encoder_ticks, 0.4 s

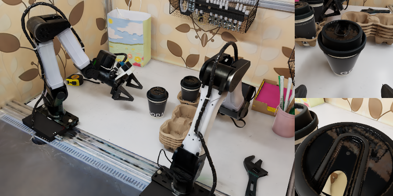R joints -3 115 49 32 -49 -24, 441 -198 70, 58 73 -36, 77 -63 -4, 91. L joints -19 87 19 34 50 27, 247 84 96, 26 -90 -35, -96 -28 1, 92. Camera -533 -560 763, 66 49 -57, 60 -80 0
2015,3358,2605,2416,1492,1770,91,1831,3036,2263,2430,2619,2360,92

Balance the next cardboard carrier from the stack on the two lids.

1955,3132,2495,2307,1487,1760,88,1831,3036,2263,2430,2619,2360,92
